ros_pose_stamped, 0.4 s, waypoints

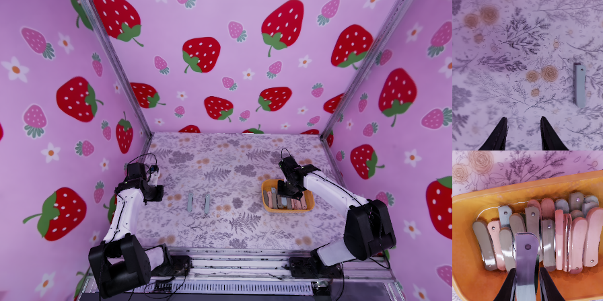R 286 -218 95, 21 -3 -98, -16 -99 0, 23. L 261 368 126, 36 -1 -93, -1 -100 1, 34. Camera -104 52 895, 63 1 -78, 1 -100 0
right_pose: {position: {x: 0.2860, y: -0.2180, z: 0.0951}, orientation: {x: 0.991, y: -0.079, z: 0.105, w: 0.008}}
right_gripper: {position: 0.0233}
left_pose: {position: {x: 0.2610, y: 0.3677, z: 0.1261}, orientation: {x: 0.983, y: -0.003, z: 0.183, w: 0.005}}
left_gripper: {position: 0.0336}

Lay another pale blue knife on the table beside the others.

right_pose: {position: {x: 0.2370, y: -0.0682, z: 0.0981}, orientation: {x: 0.993, y: -0.050, z: 0.106, w: -0.001}}
right_gripper: {position: 0.0000}
left_pose: {position: {x: 0.2610, y: 0.3676, z: 0.1262}, orientation: {x: 0.983, y: -0.003, z: 0.184, w: 0.005}}
